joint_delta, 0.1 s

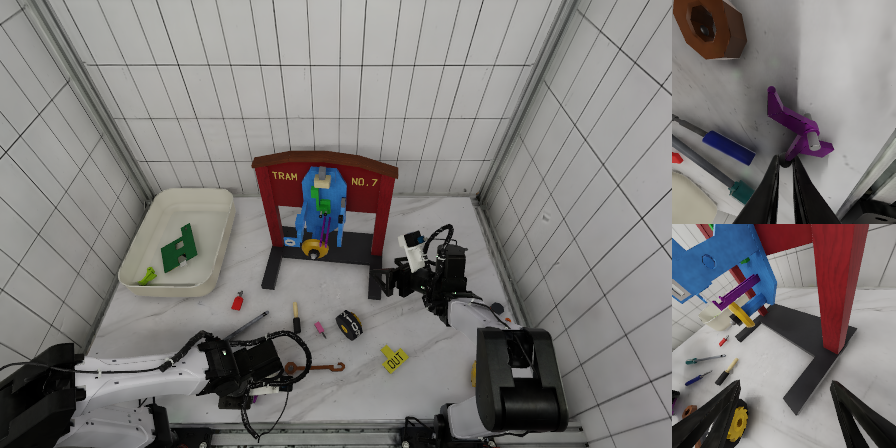R joints -1 85 37 14 -44 -2, 370 -196 126, 61 68 -40, 59 -73 -35, 92. L joints -63 77 36 -47 -13 28, 122 149 15, 21 7 -98, -98 2 -21, 13. Camera -120 -62 880, 64 0 -76, 0 -100 0

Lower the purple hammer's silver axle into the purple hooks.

R500500500500500500501 L502489515474505502487
